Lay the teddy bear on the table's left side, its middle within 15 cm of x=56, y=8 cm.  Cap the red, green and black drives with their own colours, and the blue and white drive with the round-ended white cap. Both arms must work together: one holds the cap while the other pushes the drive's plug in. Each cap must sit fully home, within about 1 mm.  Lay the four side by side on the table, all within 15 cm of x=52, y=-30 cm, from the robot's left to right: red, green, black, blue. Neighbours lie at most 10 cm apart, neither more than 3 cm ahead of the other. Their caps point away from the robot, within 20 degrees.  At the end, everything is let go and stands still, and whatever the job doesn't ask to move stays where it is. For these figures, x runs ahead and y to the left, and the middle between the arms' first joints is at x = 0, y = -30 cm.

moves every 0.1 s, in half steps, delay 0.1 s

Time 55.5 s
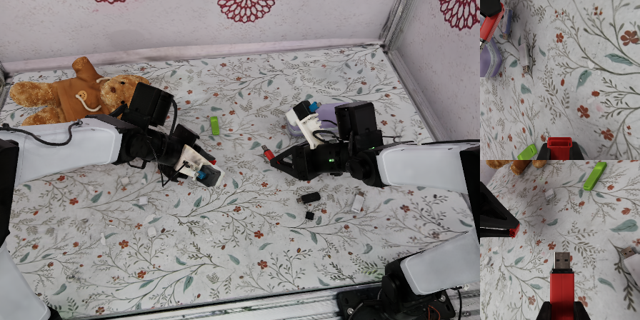C555 R510653355415544529552564557016 L479657357572562531463572441016

R412378496443490595490 L519330555588530415490
R420378492445478581490 L512342544584532430490
R427380488450470572490 L506370529576532445490
R439384492460468559490 L500392514564528460490
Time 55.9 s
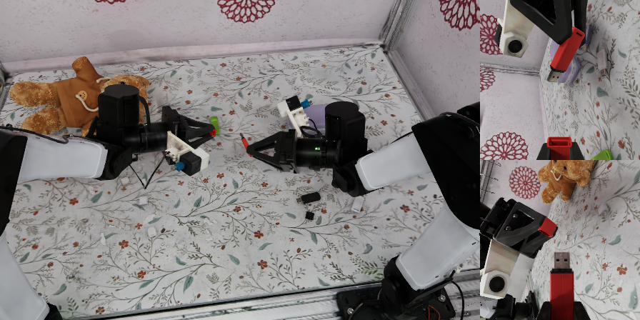C555 R498646354403516515520595526016 L480642366590522538488596473016

R444390495469466548490 L497404506555524469490
R458406494479470536490 L498418502543520477490
R466422496486474526490 L498432502534514484490
R478444499493482519490 L497442504524510489490
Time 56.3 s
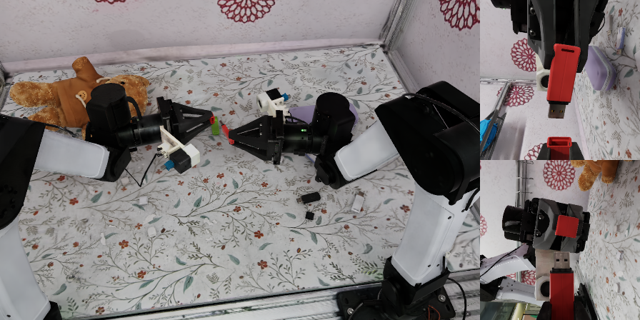C555 R490635355400500500500600507016 L480635366595506532496600492016

R485460504500488514490 L497450506517506490490
R491470507505492511490 L495458507513504492490
R493474507511496510490 L495464507511502493490
R495474505513498508490 L495468509509500495490
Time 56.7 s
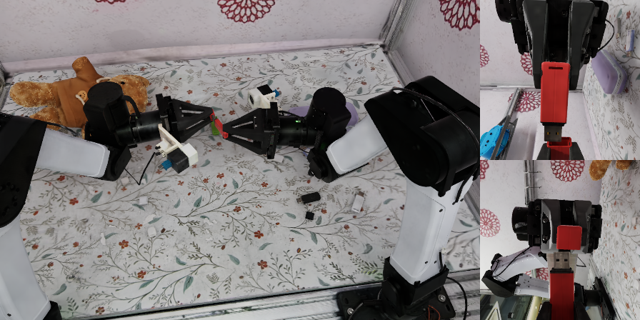C555 R488633356400496496496600500016 L480632366596502529499600498016

R497478504513498508490 L497472508507500495490
R498478502515498506490 L497482504
R498478502515500506490 L498490500
R498480502515500506490 L500494500
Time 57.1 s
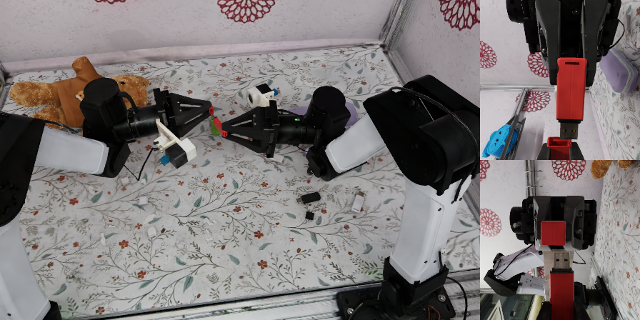C555 R487633356400496495496600500016 L479630367596500529501600500016

R500482502515500506490 L500498500
R500484502513500506490
R500492500510500503490
hold
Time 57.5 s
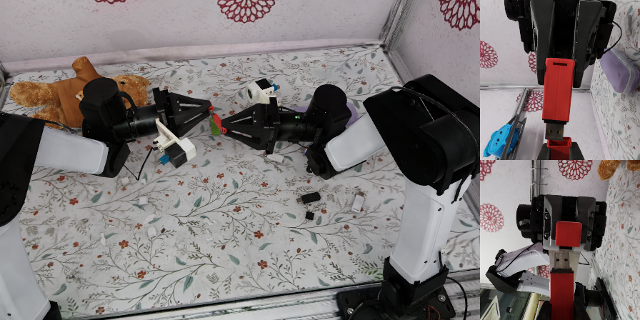C555 R487630356400493494493600506016 L479630367596499529501600500016

hold
R500504502
R500504502
hold
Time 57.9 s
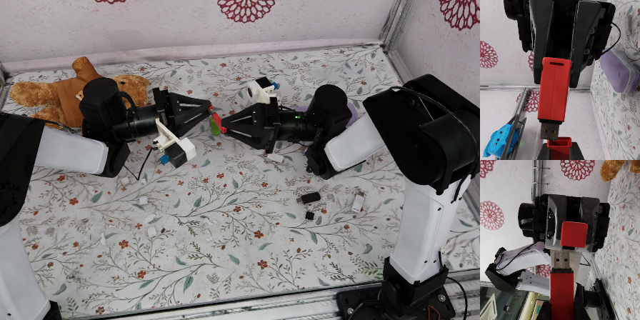C555 R487630356400493494493599508016 L479630367596499529501600500016

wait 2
R499502504496502499490
R499502506494504499490
R499502508494506499490
R496502512492508499490
R496504514492510499490
R496502514492510501490
R496502512494508501490
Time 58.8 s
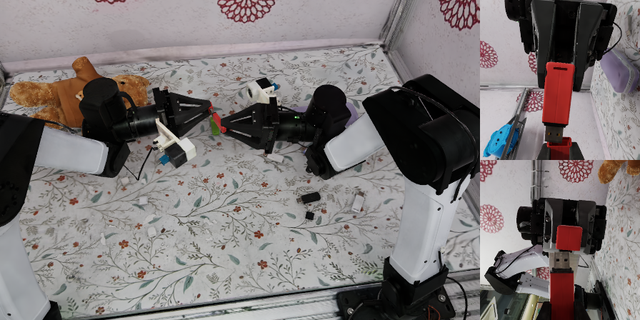C555 R487631357400494496493600506016 L479630367596499529501600500016

R499502510494506499490
R499500508496506499490
R499498506496504499490
R499498506
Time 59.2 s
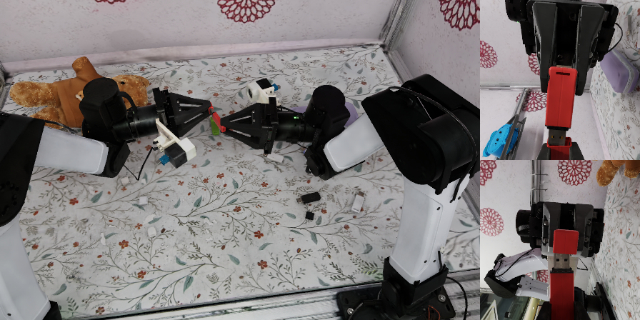C555 R487631358400494498494600505016 L479630367596500530501600499016

R499496504
R499496504
R499496504
R500496502
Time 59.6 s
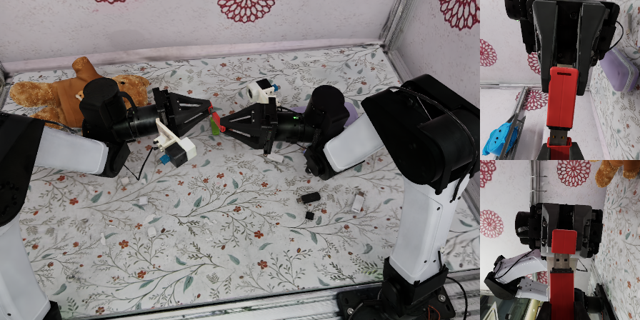C555 R487632358400494498494600504016 L479630368595500530501600499016

R500494502
R500494502
R502494502 L501498496
R502494502 L500498498
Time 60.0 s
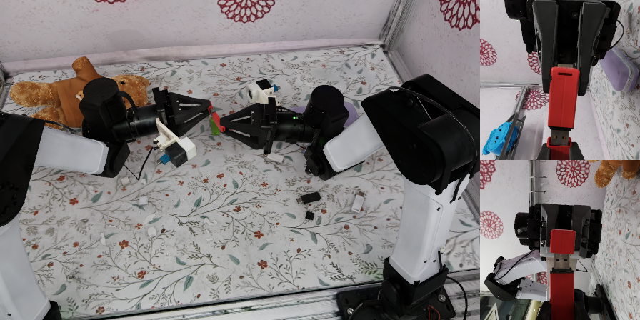C555 R487632358400494499494600503016 L479630368595500530501600499016

R504496503 L500498498
R505496505504502503490 L501498496
R507496505 L500498498
R507496505506502501490 L500498498
R505498505508502501490
R503500504508502501490
R503502506508504499490
R503504508508504499490
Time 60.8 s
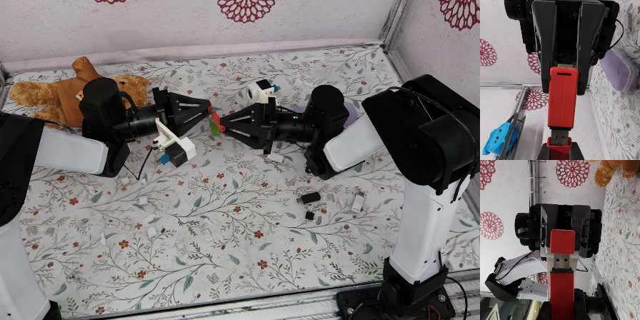C555 R487632358400494499494600503016 L479630367596500530501600499016

R503504506506504499490
R503504506506504499490
R503504506
R503502506
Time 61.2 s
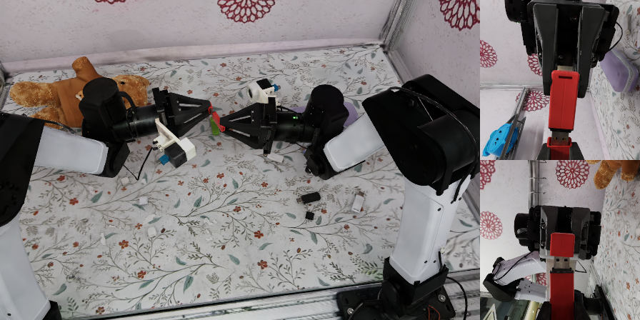C555 R487632358400495499495600505017 L479630367596500529501600499016

R503502506
R503502506
R503502504
R501502504
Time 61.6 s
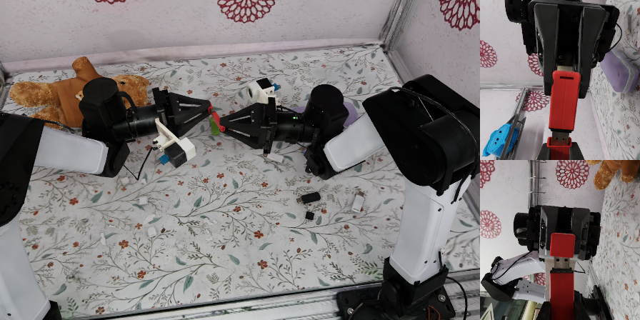C555 R487632358400495499495600507017 L479630367596500529501600499016

R501502504
R501502504
R501502504
R501502504
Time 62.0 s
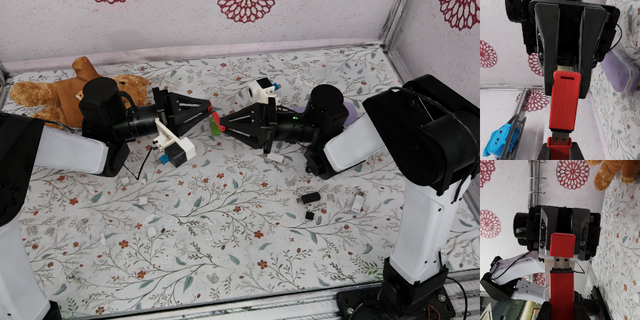C555 R487632358400495500495600507017 L479630367596500529501600500016

R501502504
R501502504
R501502504
R498500502496502497490
R492498499494502497490
R488496498495502495490
R486496496495500493490
R487496494497498496490
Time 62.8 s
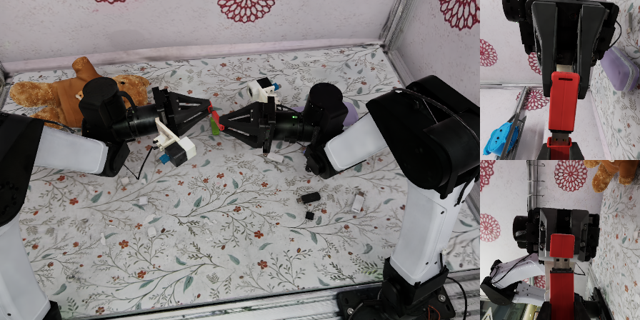C555 R486631359400497502497600505017 L479630368595500530501600500016

R489496494
R489498494
R489498492
R493500493500500498490
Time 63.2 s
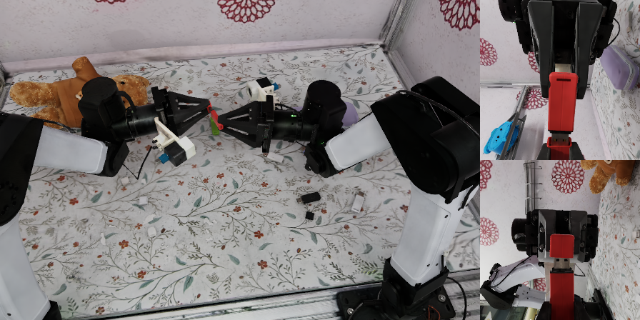C555 R486631359400498503498600504017 L478630368595500531501600500016

R493500493500504498490
R497502496500508500490 L503500496
R499504494500510500490 L504500497
R503506496500512500490 L505502495
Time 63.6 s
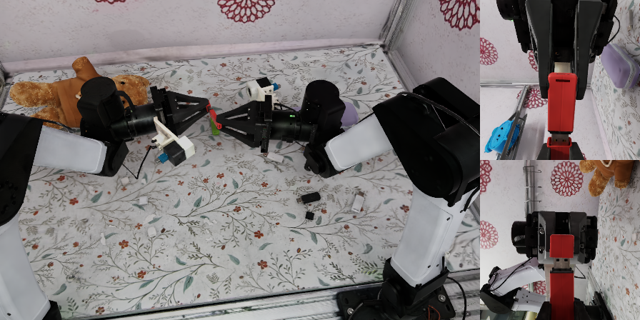C555 R485631359400499506499600503017 L478629368595499531501600500016

R504508497498514500490 L504502497
R504506499496512499490 L504502497
R504506501494512497490 L503502496
R499504504494512497490
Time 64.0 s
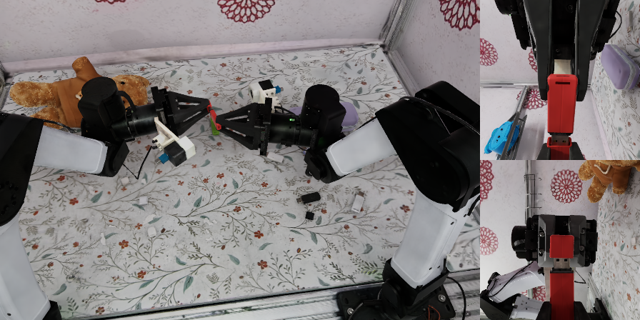C555 R485631359401499511499600502017 L478629368595499531501600500016

R497504508492514497490
R494502511492516497490
R492502513492516497490
R490502513494518499490 L503502496
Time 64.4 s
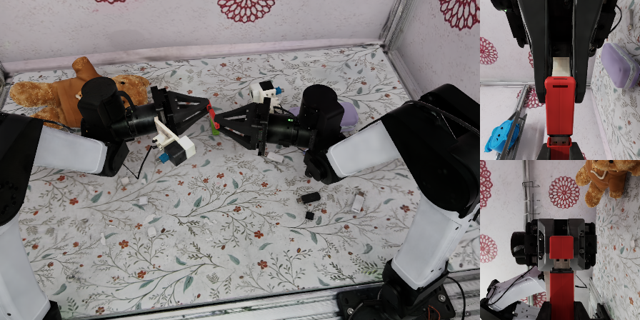C555 R484630359401501516501600499017 L478629369595499532501600500016

R490504515496520499490 L503502494
R494504515498512500490 L505502493
R500504514498506500490 L507502491
R504504515498500500490 L510502489
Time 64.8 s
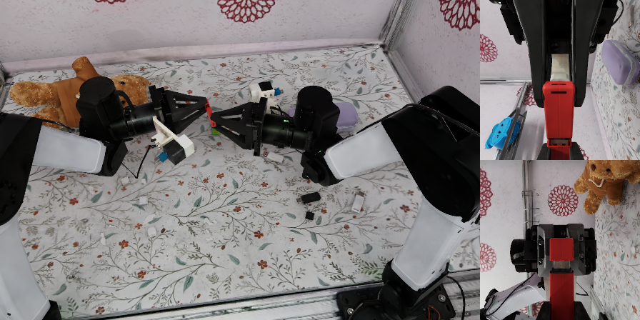C555 R483630360402502521501600499017 L477629369594499533501600500016

R504504517498496500490 L509500491
R504504517 L507500491
R502504516 L507500491
R500504516 L505500493
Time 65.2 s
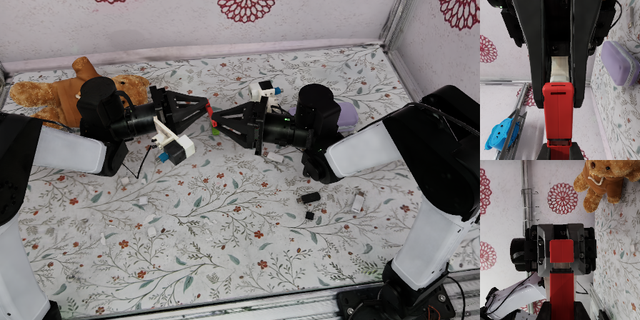C555 R483630360402502519502600498017 L478629369595499532501600500016

R500504516 L503500494
R500504514 L503500492
R500504514 L503500492
R500504512 L503500492
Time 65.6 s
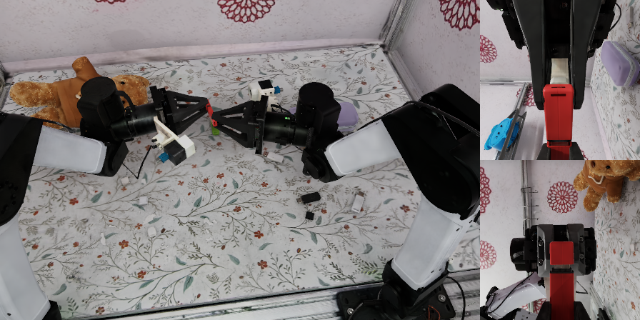C555 R483631360402502518502600498017 L478630369595500532501600499016

R498502512 L503500492
R500502512 L503500492
R501502510 L503498492
R501502510 L505498493
R501502510 L503498492
R501502510 L503498492
R501502508 L503498494
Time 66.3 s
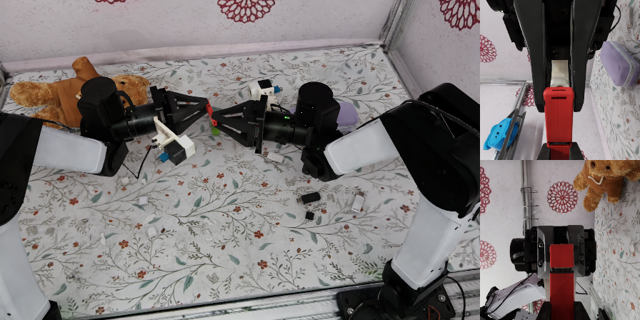C555 R483631361402502518502600499016 L478630369595500532501600499016

R501502508 L503498494
R501502506 L503498494
R501502506 L503498492
R501502506 L503498494
R501502504 L503498494
R501502504 L503498494
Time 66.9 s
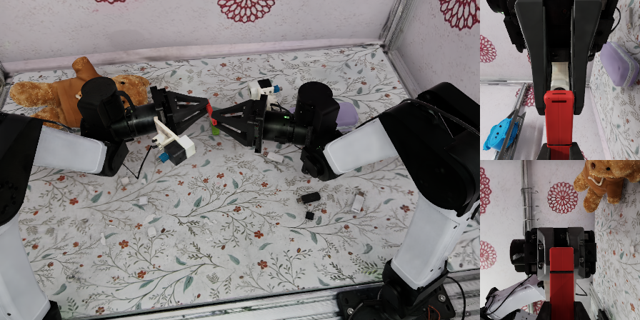C555 R483631361402502518501600499017 L478630369595500532500600499016

R501502504 L503498494
R501502504 L503498496
R501502504 L503498496
R501502504 L503498496
R501502504 L503498496
R501502504 L503498496
R501502504 L503498496
R501502504 L503498496
R502502500 L503498496502502500522
R504502499 L503498496502502500522
R505502495 L500500498502502500517
R495498465500488500490 L475504535498480500500
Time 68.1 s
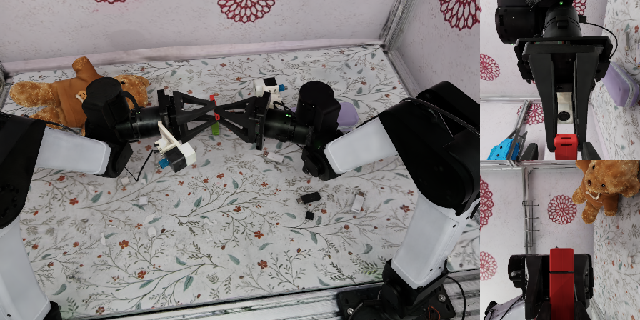C555 R485631367404502528501600498017 L484628361599499517501600501037

R493498449500478500490 L459508551498470500500
R495498443500474500490 L457508551496468501500
R504498438500474500490 L453510538492472501500
R515500435500474498490 L448508527490474501500
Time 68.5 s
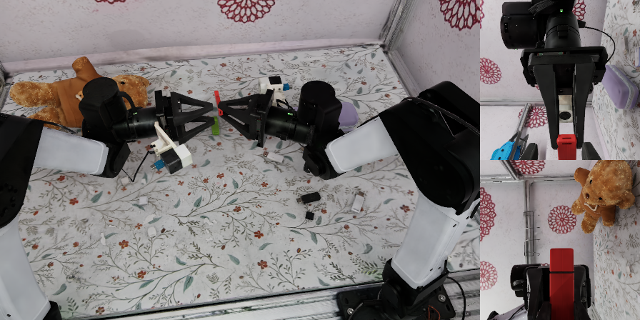C555 R487632369405502532501600497017 L480628362598499519501600501037

R506510442501480490490 L446518515460470499500
R490512450502486484490 L447530505430466497500
R470524464504494470490 L452542494392458494500
R458538478503500460490 L455552492366448492500
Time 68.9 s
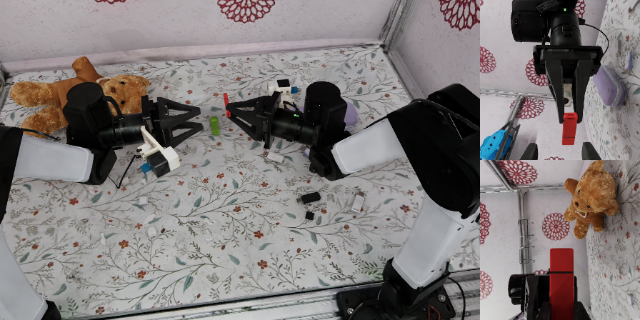C555 R490636370408511538508599493016 L474629356597503523502598480037

R447542489505500450490 L452566494349438494500
R448544497506500442490 L448578493341432497500
R452552498507498434490 L449592489338426501500
R454564498503496428490 L448602481336422505500
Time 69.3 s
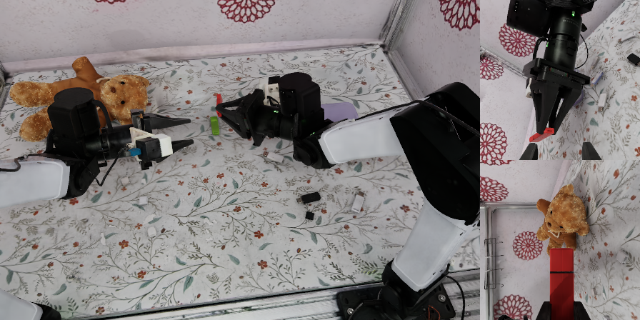C555 R483640377419532550533594493017 L470630351592519535515566426037

R454580494501490419490 L445610473339416509500
R459590493497488413490 L444610464343414514500
R461590491498482409490 L442602464354408521500
R463588489496478407490 L438590464363404526500
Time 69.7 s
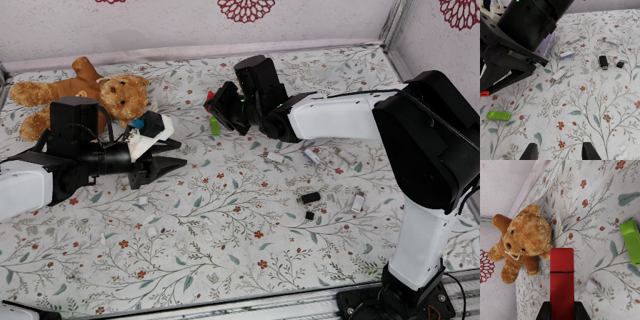C555 R477648385441558556567574493017 L466640343581547536540501408037

R467584488496472407490 L437582461374400534500
R472584482492468406490 L431580457382398541500
R477580477491466412490 L428580452391394548500
R480576471488466420490 L424578450400392555500
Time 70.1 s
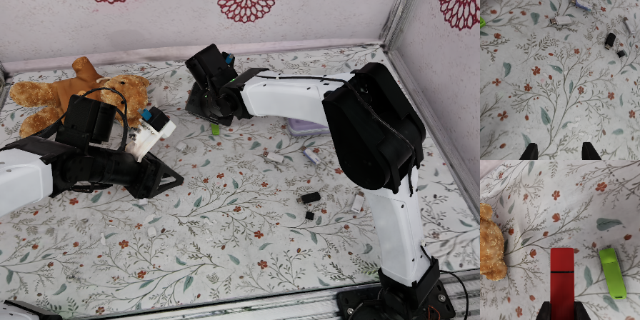C555 R471657393470576557593538498017 L463647336562573528572461442037

R485572464487466432490 L420580449411394563500
R485566462486468442490 L418576451420396568500
R487560458483472457490 L419564457437404568500
R483556457484474470490 L420554461451414568500
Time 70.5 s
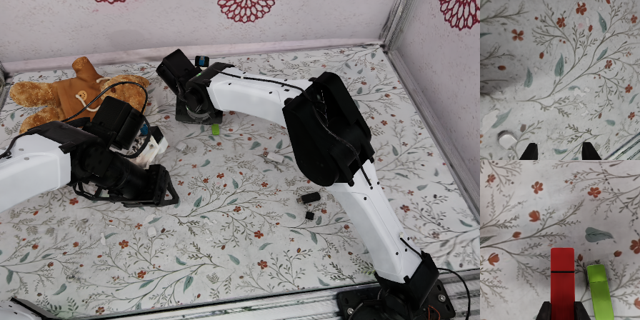C555 R470665395492582556600506504017 L459656327536593511593464494037

R482552453482478482490 L425542470465428564500
R476548454483480492490 L430536477474438561500
R470540454484482500490 L437526486483452552500
R466534453485482504490 L440520494490464547500
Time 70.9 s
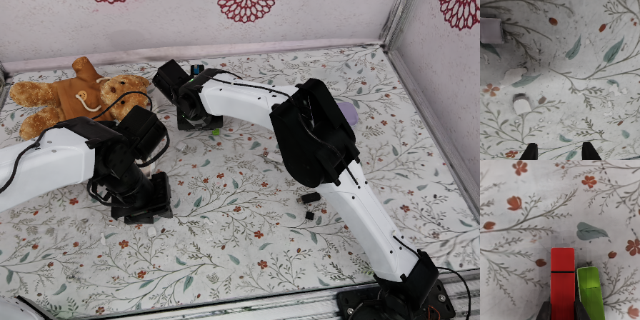C555 R472671395500583555600496506017 L456661322518598501595482525037

R464530453485484506490 L445514501497476540500
R464532453485484506490 L451510506500484534500
R466530453483484506490 L457508506500490530500
R466532453483484506490 L459508509500494530500
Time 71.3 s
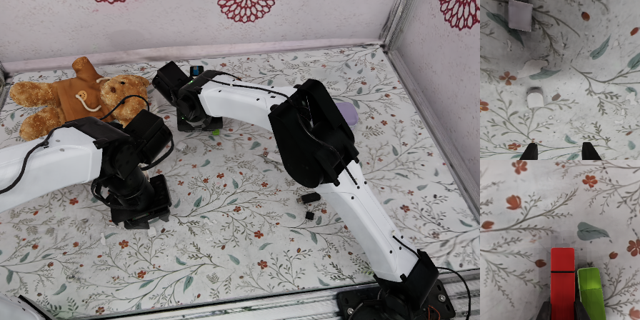C555 R472671395500583556600496506017 L454661321513599500593487534037

R468532453483484506490 L459508509500496528500
R468530453483484506490 L459508509502496529500
R469526458483484508490 L461506507503498527500
R472518468485486508490 L467504508503498523500
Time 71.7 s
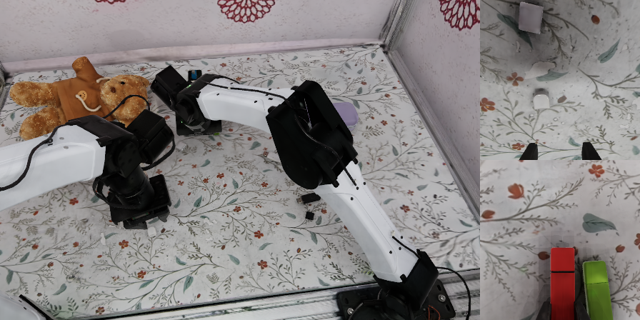C555 R470673392499584554599495510017 L452662321508600499593493535037

R481510479489490509490 L475502509504500517500
R487504488493494507490 L483502508505500511500
R493500493495498505490 L489500505503500506500
R497498496 L496500503
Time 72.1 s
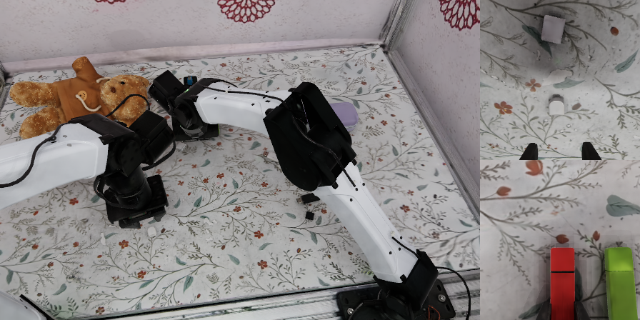C555 R468675390495586551599498513017 L449662322501600500594499535037

R499498496
R501498496
R503498496
R503498496
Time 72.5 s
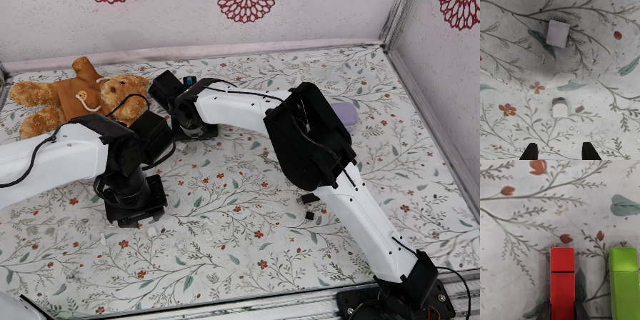C555 R468675390494586550599499514017 L449662322500600500594500535037

R503498496
R503498496
R503498496
R503498496
R502498498
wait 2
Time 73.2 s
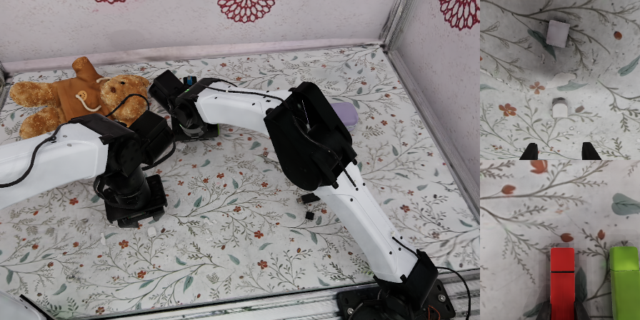C555 R468675390493586550599500514017 L449662322500600500594500535037

R502498498500500498521
R502498498500500498521
R502498500500500498517
hold
hold
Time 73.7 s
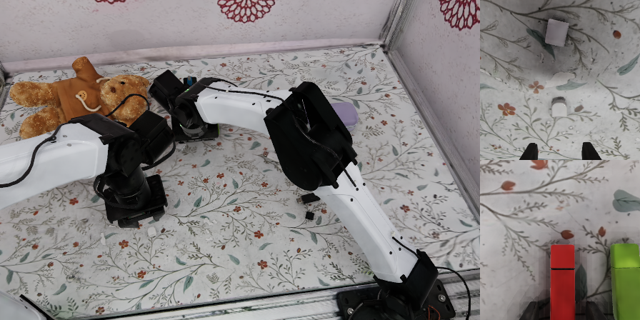C555 R468675389493587549599500514036 L449662322500600500594500535037

hold
R502492502
R502486500
R503470496
R501454494
R503438492
R503422494505498505500
R523416493505494507500
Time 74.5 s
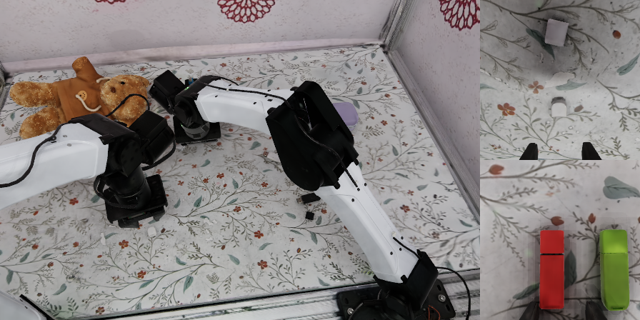C555 R470673386497589546599496514036 L449662322501600500594499535037

R548422490503490506500
R589446482499482504500
R615464487499476504500
R630474491501470506500
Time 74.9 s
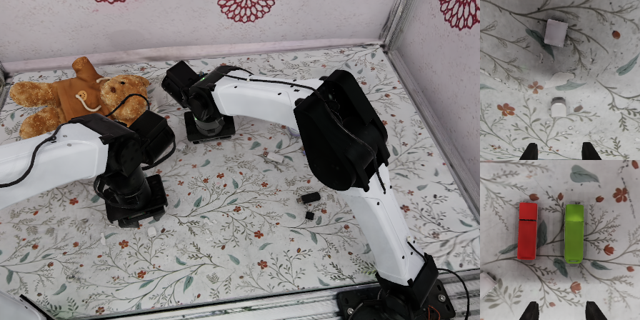C555 R485666379496591540598495520036 L449662322501600500594499535037

R622472496505466511500
R611470497510460515500
R607470496514458516500
R605472498518456515500
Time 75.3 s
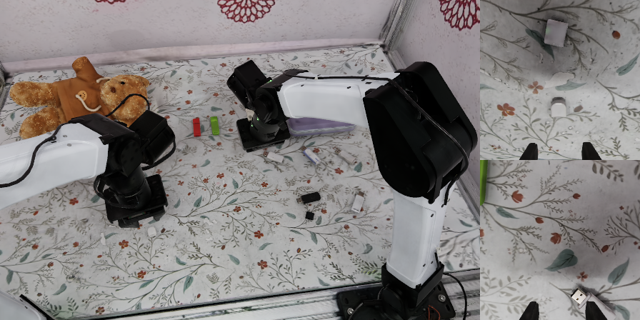C555 R512665373491593534595498531036 L449662322501600500594499535037

R601474499520456515500
R588476504522458513500
R578478504523460511500
R558478508523462511500
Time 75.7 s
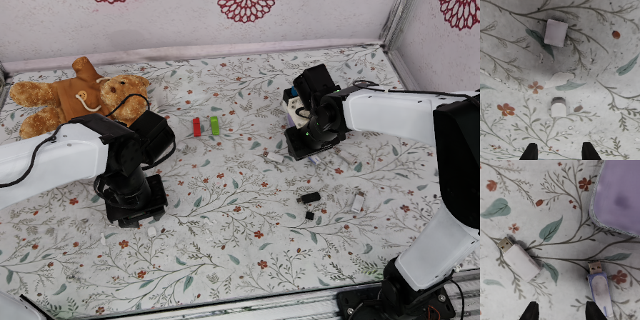C555 R532664369482592535590501543036 L449662322501600500594499535037

R545478508523466509500
R527480512521470507500
R516482514519476507500
R502482518517482506500
